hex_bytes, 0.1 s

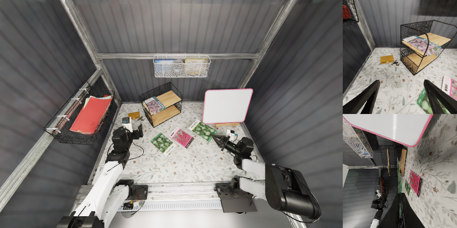R 283 669 344, -70 18 69, 14 98 -12, 2. L -245 594 383, -1 33 94, 100 -2 1, 87. Camera 797, 0 78 63, 100 1 0

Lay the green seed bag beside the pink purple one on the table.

7FB87E75B7D67B3800FFF800800800800800800011
